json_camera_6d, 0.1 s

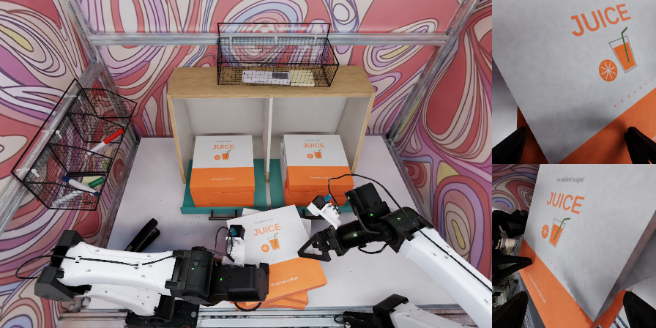R 167 217 697, -77 43 47, 54 5 84, 92. L 6 268 680, 38 16 91, 92 -5 -38, 93. Camera 870, 0 -63 -78
{"right": {"position": [0.167, 0.217, 0.697], "rotation": [-0.339, -0.901, 0.270, 0.543, 0.047, 0.839], "gripper": 0.092}, "left": {"position": [0.006, 0.268, 0.680], "rotation": [0.017, -0.986, 0.163, 0.923, -0.047, -0.381], "gripper": 0.093}}

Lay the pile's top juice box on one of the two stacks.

{"right": {"position": [0.167, 0.218, 0.698], "rotation": [-0.347, -0.898, 0.270, 0.541, 0.044, 0.840], "gripper": 0.092}, "left": {"position": [0.005, 0.265, 0.677], "rotation": [0.012, -0.988, 0.155, 0.920, -0.049, -0.388], "gripper": 0.092}}
